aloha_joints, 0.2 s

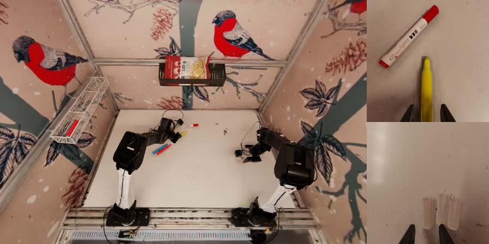R joints -14 105 65 -55 -18 -114, 299 -327 38, -1 32 -95, 99 15 4, 27. L joints -20 122 74 0 19 18, 475 72 38, 48 -51 -71, -71 -70 2, 28. Camera -100 46 874, 64 0 -77, 0 -100 1
[-0.346, 2.135, 1.297, 0.006, 0.326, 0.312, 0.30, -0.249, 1.830, 1.140, -0.956, -0.318, -1.995, 0.29]

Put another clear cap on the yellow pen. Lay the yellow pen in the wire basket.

[-0.349, 2.155, 1.314, 0.034, 0.317, 0.317, 0.29, -0.249, 1.830, 1.140, -0.956, -0.318, -1.995, 0.29]
